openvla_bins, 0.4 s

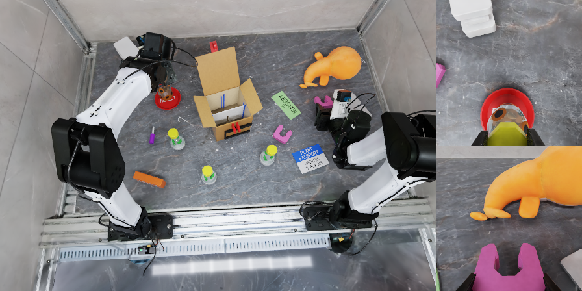R 379 -139 845, -6 -74 67, 100 -7 1, 53. L -195 -223 784, -19 -22 96, 92 -38 9, 31. Camera 804, -2 -34 -94

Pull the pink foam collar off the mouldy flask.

128 127 128 128 128 129 32 128 128 128 128 128 128 0
